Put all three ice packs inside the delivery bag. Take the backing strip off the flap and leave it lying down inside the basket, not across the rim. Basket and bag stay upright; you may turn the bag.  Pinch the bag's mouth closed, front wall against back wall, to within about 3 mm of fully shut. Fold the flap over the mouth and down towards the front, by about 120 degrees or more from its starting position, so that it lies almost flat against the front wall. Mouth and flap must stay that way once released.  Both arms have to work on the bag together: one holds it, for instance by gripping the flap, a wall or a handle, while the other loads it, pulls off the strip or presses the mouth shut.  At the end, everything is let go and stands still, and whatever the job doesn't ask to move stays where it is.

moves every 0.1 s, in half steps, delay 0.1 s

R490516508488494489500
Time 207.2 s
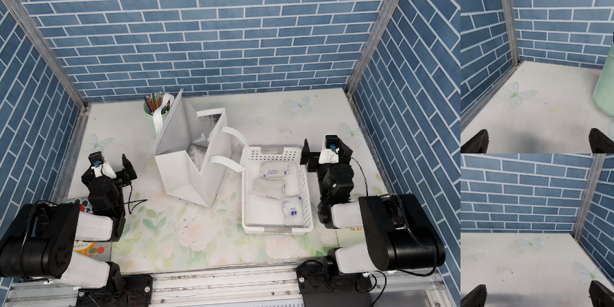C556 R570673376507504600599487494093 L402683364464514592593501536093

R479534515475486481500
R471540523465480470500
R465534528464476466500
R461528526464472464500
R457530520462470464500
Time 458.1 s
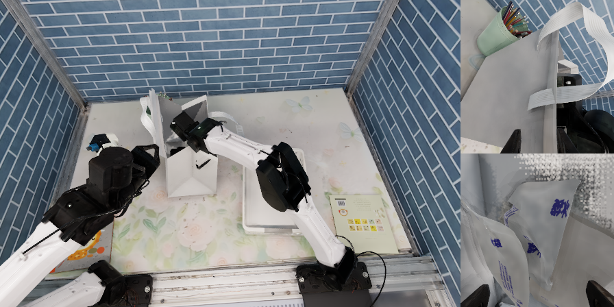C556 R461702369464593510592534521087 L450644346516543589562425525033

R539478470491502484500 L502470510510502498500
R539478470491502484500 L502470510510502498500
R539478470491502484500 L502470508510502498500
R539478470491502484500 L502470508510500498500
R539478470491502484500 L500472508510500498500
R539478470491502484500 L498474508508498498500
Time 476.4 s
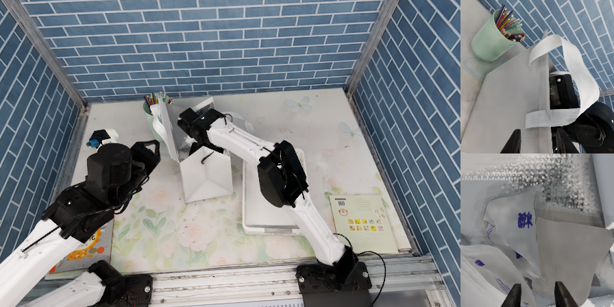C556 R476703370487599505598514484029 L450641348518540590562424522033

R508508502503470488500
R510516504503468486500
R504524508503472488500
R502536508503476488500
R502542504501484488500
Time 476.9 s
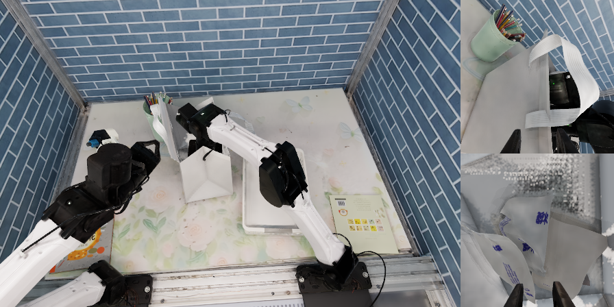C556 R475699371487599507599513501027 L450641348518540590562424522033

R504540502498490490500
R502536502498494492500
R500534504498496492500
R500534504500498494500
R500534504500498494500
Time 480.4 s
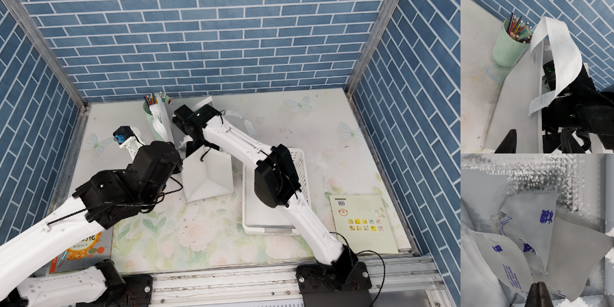C556 R474700371490599507599510504000 L459642346497548588579448532041

R498534496494498496500 L508502502501490522500
R498532498494498498500 L504500500501494516500
R498530500494498498500 L500504504502494510500
R498530498494500498500 L494508508502494508500
R498526498 L492510510502494506500
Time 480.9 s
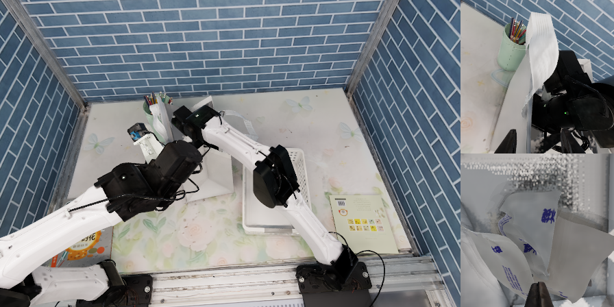C556 R474702371491599506600509504000 L463643347490548587583456534041

R500518498 L492512510502494506500
R498506500 L487516511502494506500
L483522511500492508500
L484526509500494510500
L486522507500494510500
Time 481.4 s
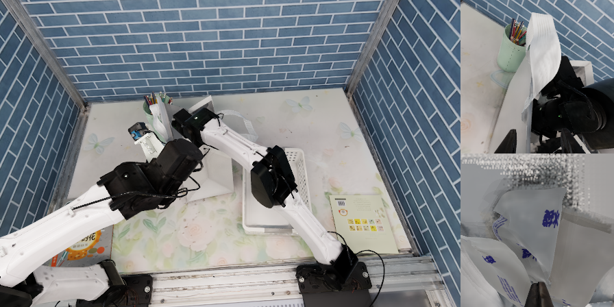C556 R473705370491600504600509504000 L463643349489548587583456535041

L488518503500496508500
L490512504500496508500
L488514501500496508500
L488514501500496508460
L488514501500496508460
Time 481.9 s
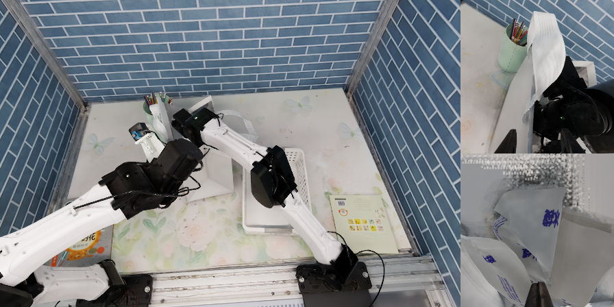C556 R473705370491600504600509504000 L462644349488548587583456535030

L490512502500496508481
L492508500500496506500
L492508500500498506500
L494508500498498506500
L494508500498498506498
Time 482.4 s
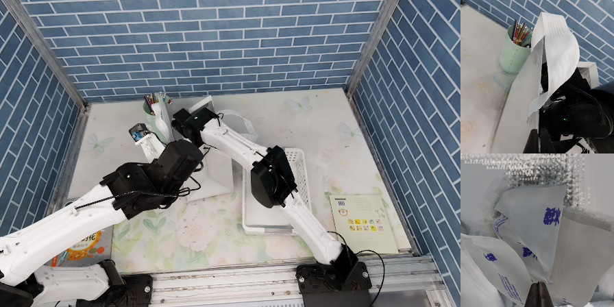C556 R473705370491600504600509504000 L462645350487547587583456536004

L494508500498498506498
L494508498498498506498
L494508498498498506498
L494508498498498506498
L494508498
L494508498
L494508498
L494508498
L496508498
R500506502 L496508498
R500514506502500500500 L496508498
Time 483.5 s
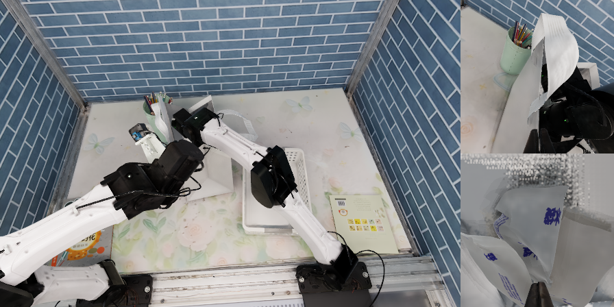C556 R473705370491600504600509504000 L462645350486547587583457536003

R498520508 L496506498
R498526508504500500500 L496506498
R500522506 L498506498
R500522506 L498506498
R498514506 L498506498
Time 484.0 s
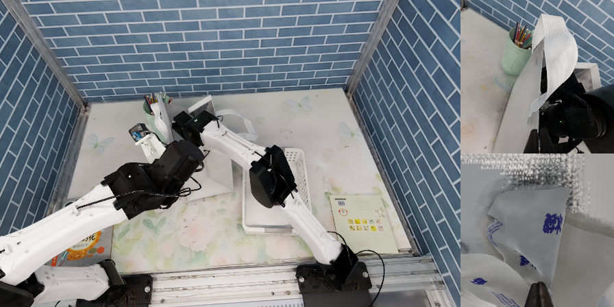C556 R473708371492600504600508504000 L461645350485546587583458536003

R498512506 L498506498
R498516504 L500506498
R498518504 L500506498
R498516504 L500506498
R496514504 L500506498
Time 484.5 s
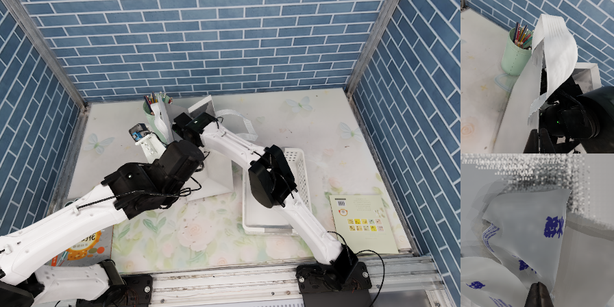C556 R473710371492600505600508504000 L461645350485546587583458536003

R496510502 L500506498
R496510502 L500506498
R496510502 L500506498
R496510502 L500506498
R496510502 L500506498
R496510502 L500506498
R496508502 L500506498
R496508502 L500506498
R496508502 L500506498
R496510502 L500506498
R498510502 L500506498
R500508496498500500500 L500506498
R503508488494498500500 L500506498
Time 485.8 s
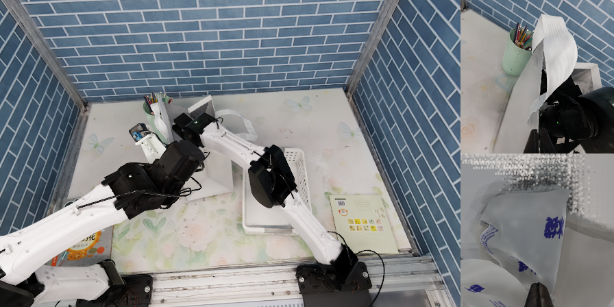C556 R473710371492600505600508504000 L461645350485546587583458536003

R507506480490498498500 L500506498
R511506474488498495500 L500506498
R513504471484496495500 L500506498
R516502465482494493500 L500506498
R520502461480494491500 L500506498
R522504457478494489500 L500506498
R524506463480496489500 L500506498
R526506463482496489500 L500506498
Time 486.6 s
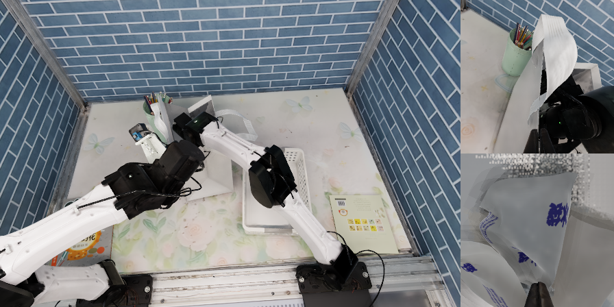C556 R473709369491600500599509507000 L461645350485546588583458536003

R528504463483496487500 L500506498
R526504465485496487500 L500506498
R523502471487496487500 L500506498
R519502479488498491500 L500506498
R513500485492498494500 L500506498
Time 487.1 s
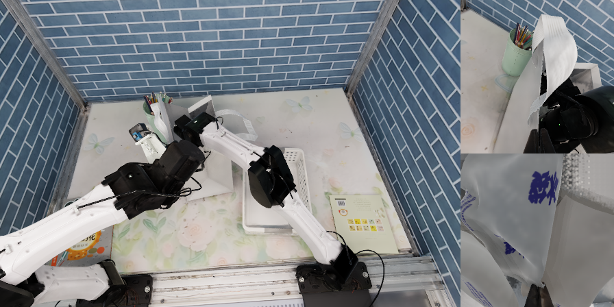C556 R475710366495600495600506508000 L461645350485546588583458536003

R513498485492500494500 L500506498
R513498485492500494500 L500506498
R513498487494500494500 L500506498
R508500490 L500506498
R504500494 L500506498
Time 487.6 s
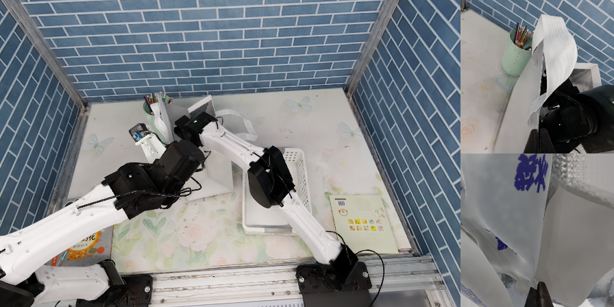C556 R477710364497600492600503508000 L461645350485546588583458536003

L500506498
L500506498
L500506498
L500506498
R492502500502508502500 L500504498
R486502499502514504500 L500506498
R484504507506516506500 L500506498
R481504517510516506500 L500504498
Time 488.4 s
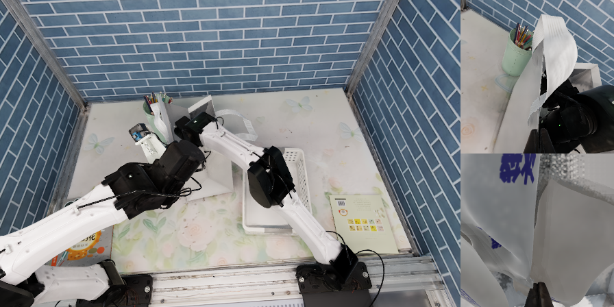C556 R477710364498600492600502506000 L461645350485546587583458537003

R479502523514514509500 L500504498
R477498531516512511500 L500504498
R476498537518512511500 L502504498
R474494543521514513500 L502504498
R472494549525514513500 L502504498
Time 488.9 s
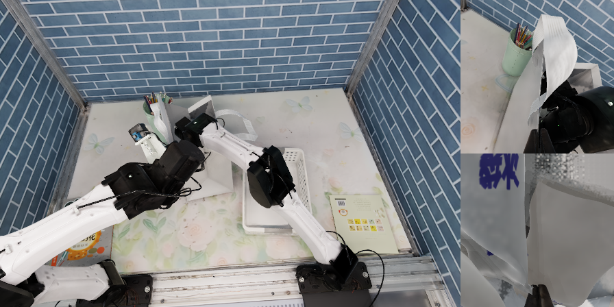C556 R477712364498600492600502501000 L461645350485546587583458537003

R469494555527514515500 L502504498
R469494559529512515500 L502504498
R469494563531512515500 L500504498
R467494569535514516500 L500504498
R467494571535514516500 L502504498
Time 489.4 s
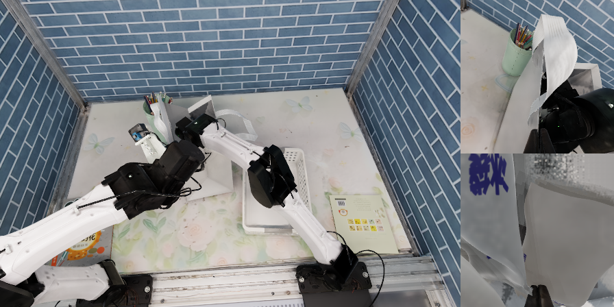C556 R477712365497600493600503496000 L461645350485546587583458537003

R469494571535512516500 L502504498
R469494569533510514500 L500504498
R469494567533508514500 L502504498
R471494565531508513500 L502504498
R469494563529506515500 L500504498
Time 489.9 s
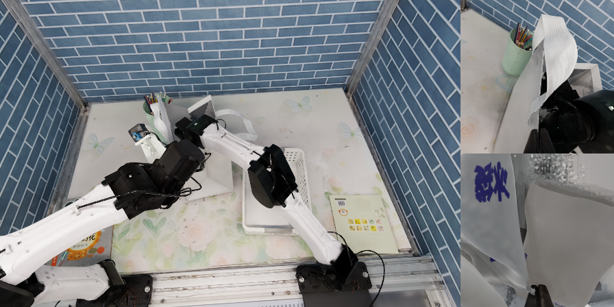C556 R477712365497600496600503494000 L461645350485546587583458537003

R467494559527506515500 L500504498
R467494559527504515500 L500504498
R467492559527504515500 L500504498
R467492559527504515500 L502504498
R467492559527504515500 L500504498
R472490549521502513500 L502504498
R476486537518500511500 L502504498
R479482527512498509500 L500504498
R485484513506496504500 L500504498
R491488512 L502504498
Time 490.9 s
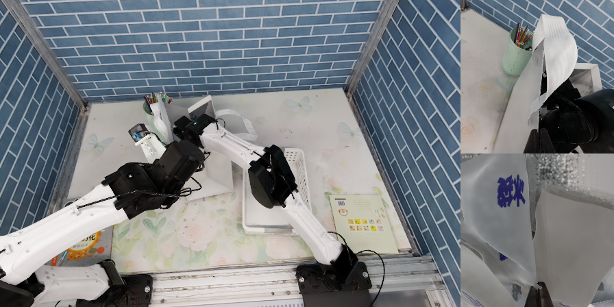C556 R475710367495600499600505494000 L461645350485546587583458537003

R500494506 L502504498
R502498508 L500504498
R499498514504502502500 L500504498
R497498518508502502500 L502504498
R493498524510504504500 L502504498
R491498528512504507500 L502504498
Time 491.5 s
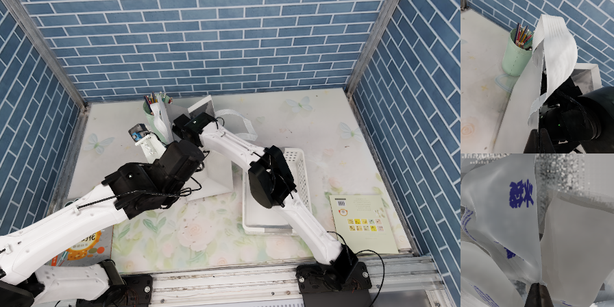C556 R474709368494600499600506495000 L461645350485546587583458537003

R490498534514506507500 L502504498
R490500534516506507500 L502504498
R488498535518506507500 L502504498
R488496541520506507500 L500504498
R488490539520506509500 L500504498
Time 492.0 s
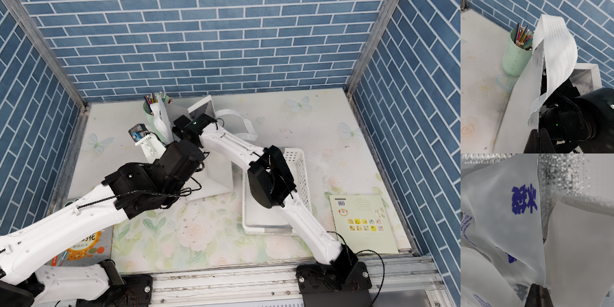C556 R474711368493600500600507495000 L461645350485546587583458537003

R488488539520506509500 L502504498
R488486537520506507500 L502504498
R488484537518506507500 L502504498
R490484538518506507500 L502504498
R488484537518506507500 L502504498
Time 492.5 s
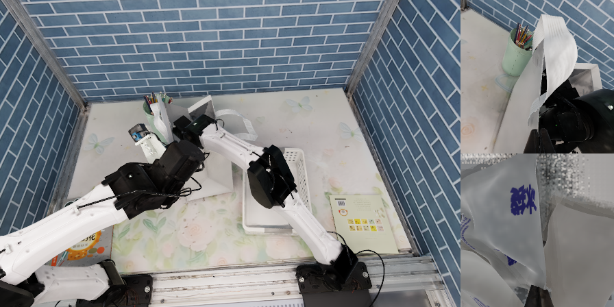C556 R474711368493600501600507494000 L461645350485546587583458537003

R488484535518506507500 L500504498
R490484536518504507500 L502504498
R490486534516504507500 L502504498
R491486532514502507500 L502504498
R491484530514502507500 L502504498
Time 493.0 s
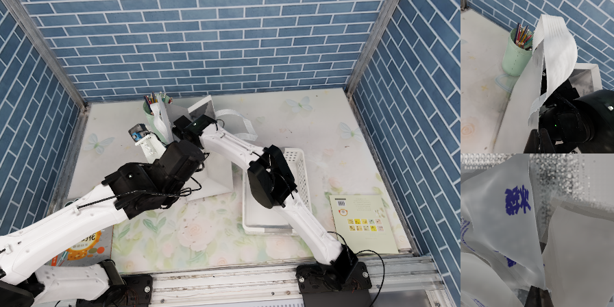C556 R474711369493600503600507493000 L461645350485546587583458537003

R491486528514502507500 L502504498
R491486528512502507500 L502504498
R491486526512502507500 L502504498
R491486524510502506500 L502504498
R491486522510502506500 L502504498
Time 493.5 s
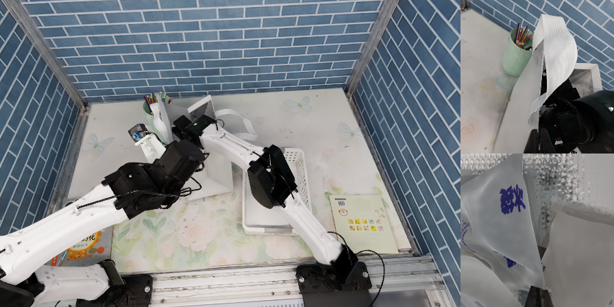C556 R473711370493600505599507493000 L461645350484546587583457537003

R493486518508502506500 L502504498
R493488514506500506500 L502504498
R496490510504500506500 L502504498
R496490504 L502504498
R496492494 L502504498
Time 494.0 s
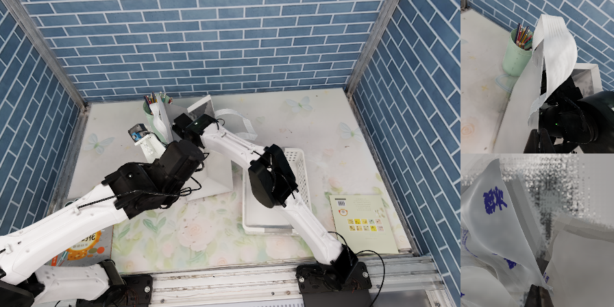C556 R473711374491599510599510492000 L461645350484546587582457537003

R497494488 L502504498
R499496484494498500500 L502504498
R499496482494498500500 L502504498
R501496482494498500500 L502504498
R501492480492498498500 L502504498
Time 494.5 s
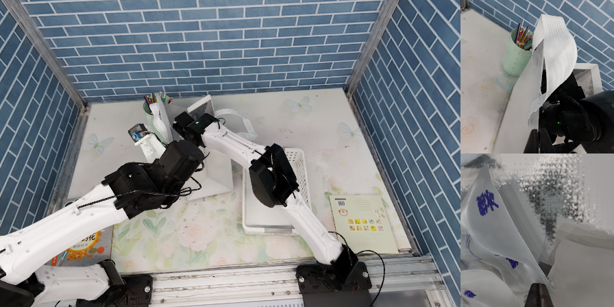C556 R472710375489599512599512492000 L461645350484546587582457537003

R505492480490498496500 L502504498
R507494484492498496500 L502504498
R509500486492500496500 L504504498
R511514488494500494500 L504504498
R508516492496500496500 L504504498
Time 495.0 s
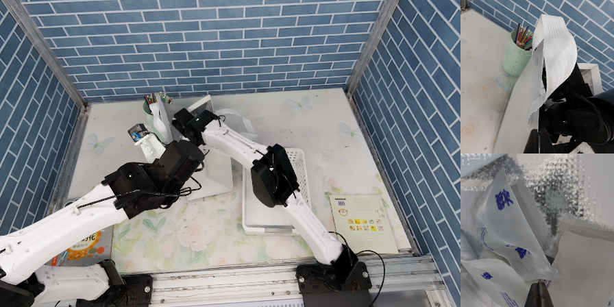C556 R472706375488599512599513492000 L461645350484546587582457537003

R508516492496500496500 L504504498
R510516490496500494500 L504504498
R508510492496498496500 L504504498
R508508492496498496500 L504504498
R508508490496498494500 L504504498
R509508488496498494500 L502504498
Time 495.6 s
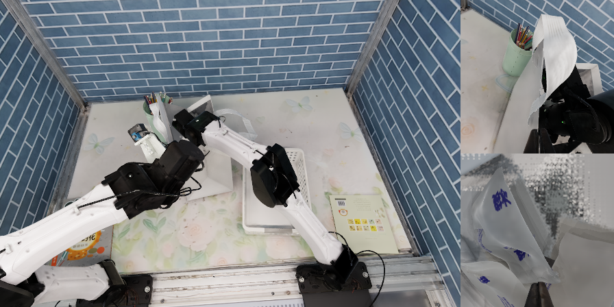C556 R472707375488599512599513492000 L461645350484546587582457537003

R508508490496498494500 L504504498
R508508494496500496500 L502504498
R508508494 L504504498
R506506496 L504504498
R504506496 L504504498
R504506496 L504504498
R502506498 L504504498
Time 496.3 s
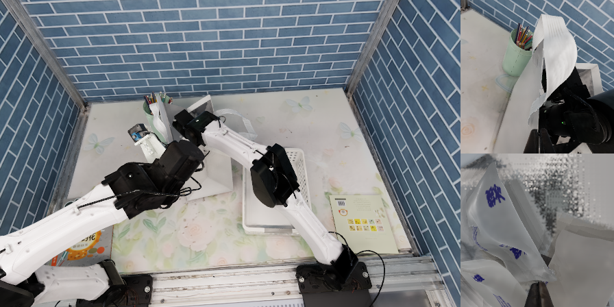C556 R472708374489599511599512492000 L461645350484546587582457537003

R500504500 L504504498
R498502502 L504504498
L504504498
L504504498
R490484496502486508500 L504504498
R484468491503470518500 L504504498
R489454479503466524500 L504504498
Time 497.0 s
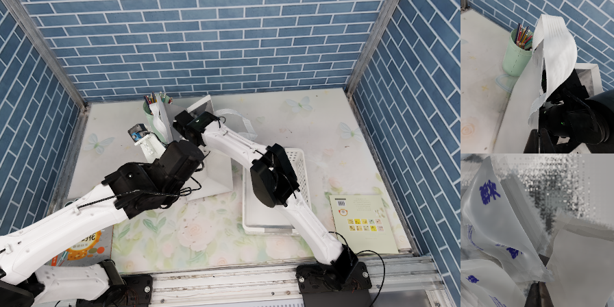C556 R473709373489599509599511495000 L461645350484546587582457537003

R491436476503468530500 L504504498
R477412487504482538500 L500504498
R466394492502494544500 L492504502
R452376498504502550500 L484504503
R450382502500508552500 L488504503
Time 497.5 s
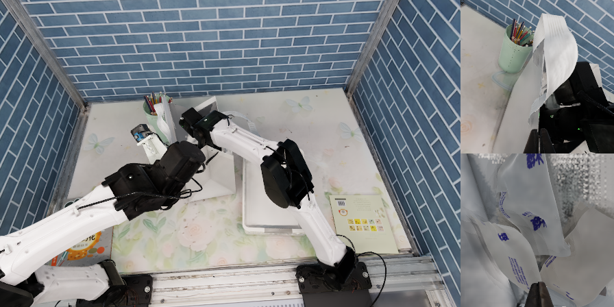C556 R472700369475597506597525506000 L463645349487547587583457535003

R460400504494512548500 L490504504
R462412504490512546500 L492504504
R466412506494508542500 L492504504
R467402510500506542500 L492504504
R471392511508500540500 L492504504
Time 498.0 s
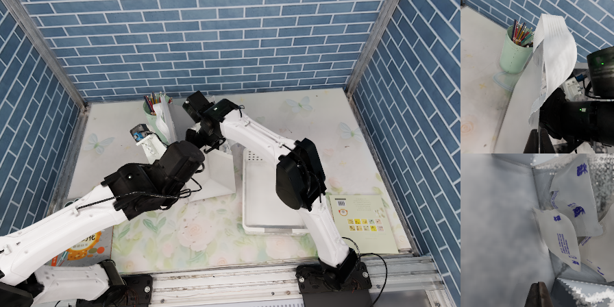C556 R467684369453588506588547500000 L462645349487547587584458535003

R474384509512496539500 L492504504
R476380509516492539500 L492504504
R476380509516490539500 L492504504
R481370511514490543500 L494504504
R485358511512490547500 L494504504
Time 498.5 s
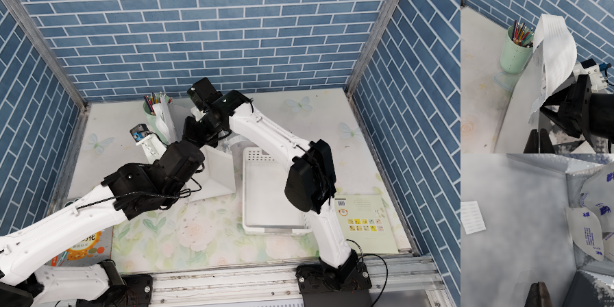C556 R464668370439579508579561503000 L462645349487547587583458535003

R493344518510492553528 L494504504
R499334522509494555528 L494504504
R501326528511494559519 L494504504
R500322532511496561500 L494504504
R504326544517498563500 L494504504
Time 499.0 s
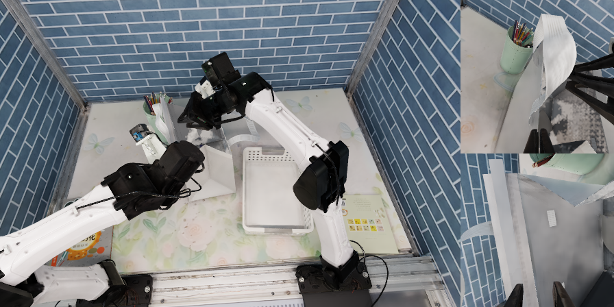C556 R465646375421561510562579506027 L462645349487547587584458535003

R509330557521500563500 L494504504
R513358567521500559500 L494504504
R515376573523500557500 L494504504
R513398571522498553500 L494504504
R513438573516496547500 L494504504
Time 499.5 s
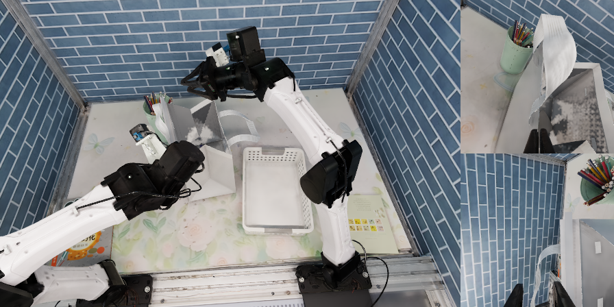C556 R470623388407533519535593511027 L462645349487547587584458535003

R514474577510494541500 L494504504
R516504583504494536500 L494504504
R516536583500492532500 L494504504
R515556575497490528500 L494504504
R515562565497488526500 L494504504
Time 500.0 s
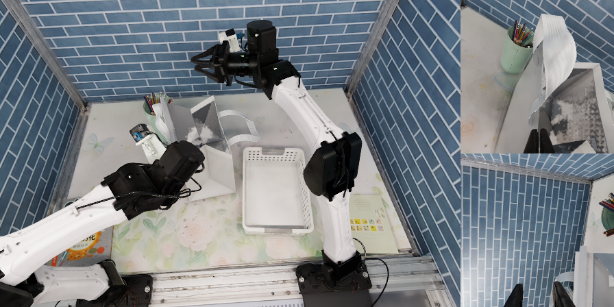C556 R475621403403512522515598513027 L462645349487547587584458535003

R510540545501490520500 L494504504
R506544534499490518500 L494504504
R505554528497490516500 L494504504
R505572530495488514500 L494504504
R505576530493490512500 L494504504
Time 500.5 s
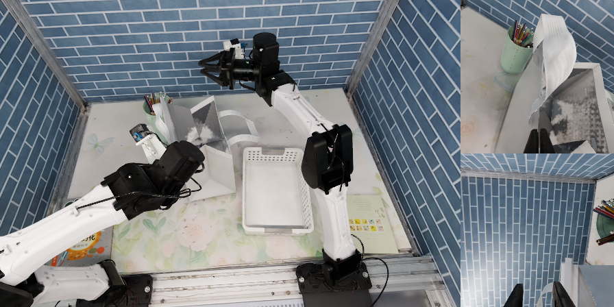C556 R478631411402504519505600508027 L462645349487547587584458535003

R495576522492490508524 L494504504
R488562509494492506524 L494504504
R480550501498490506513 L494504504
R480546499500492506500 L494504504
R480548501500492504500 L494504504
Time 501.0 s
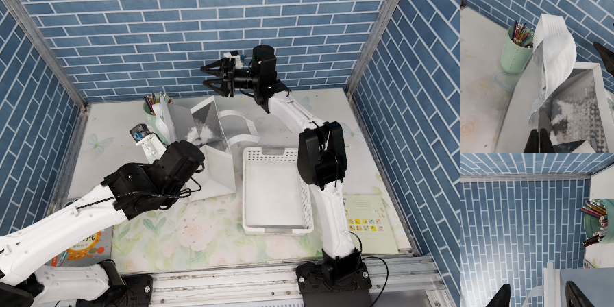C556 R478641415401502517502600502049 L462645349487547587584458535003

R480548499498492504500 L494504504
R478544497498492502500 L494504504
R480540497498492502500 L494504504
R482540497498492502500 L494504504
R484540497498492502500 L494504504
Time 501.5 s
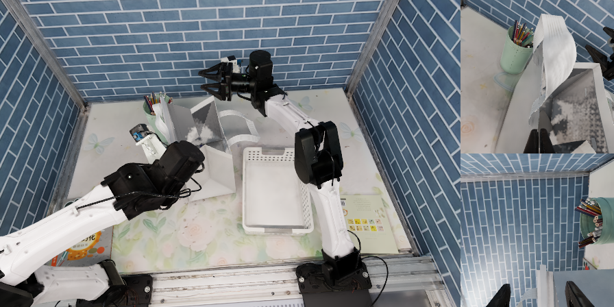C556 R476646415401502515502600499049 L462645349487547587584458535003

R486536497500494502500 L494504504
R486530497500494502500 L494504504
R488524497502494504500 L494504504
R490526498502494502500 L494504504
R490526498502494502500 L494504504
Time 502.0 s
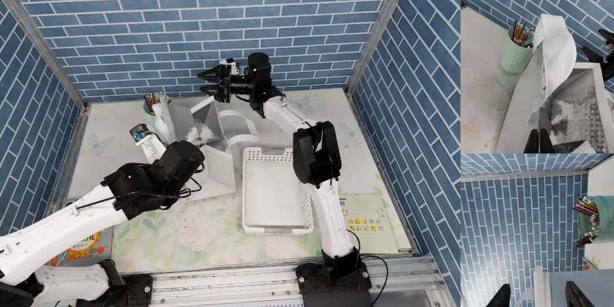C556 R475648415401502514501600498049 L462645349487547587584458535003

R490526498 L494504504
R492526498 L494504504
R492522498 L494504504
R496512498 L494504504
L494504504
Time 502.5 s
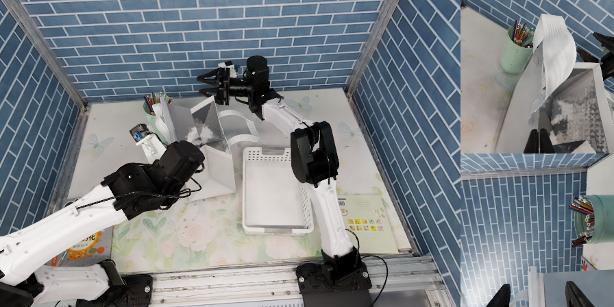C556 R474651415401501513501600498050 L462645349487547587584458535003

L494504504
L494504504
L494504504
L494504504
L494504504
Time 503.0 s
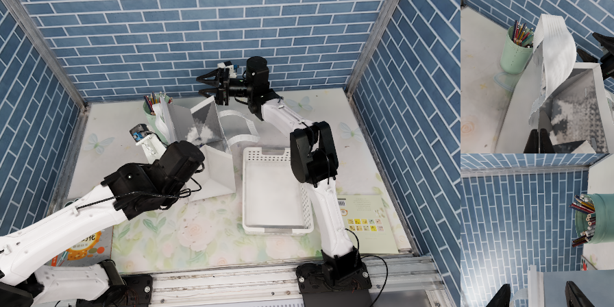C556 R473651415401501512501600499050 L462645349487547587584458535003

L494504504
L494504504
L498504502498496510498
L502506500495494518498
L516504503493494526498
L528502505495494528498
L534506508493494532498
L534508508493496532498
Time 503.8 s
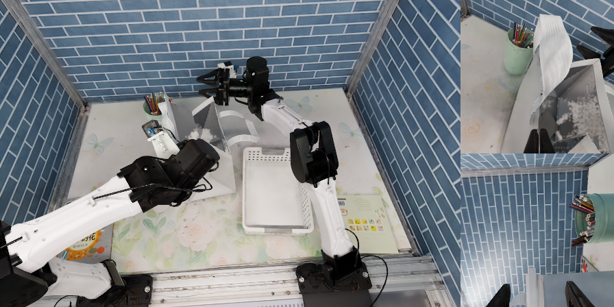C556 R473651415401501512501600499050 L467645350480548586588470537003

L536508510492496534498
L536510510493496532498
L524508505495496524498
L522508505495496520498
L518508505497496518498
